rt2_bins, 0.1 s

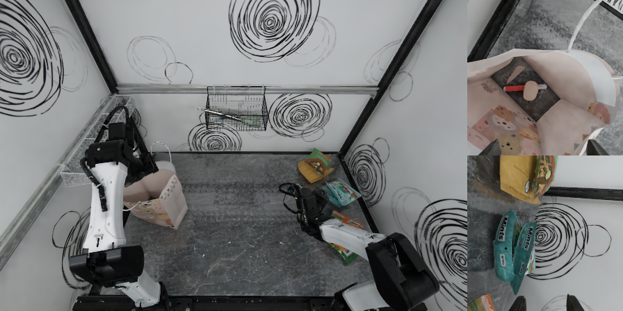R 379 -304 152, 73 -61 -32, 25 -19 95, 31. L 360 376 318, 43 8 -90, 48 -86 15, 68. Camera -75 64 892, 67 0 -74, 0 -100 1

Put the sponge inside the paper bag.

0 128 128 128 128 128 128 171 120 126 138 129 122 128 69
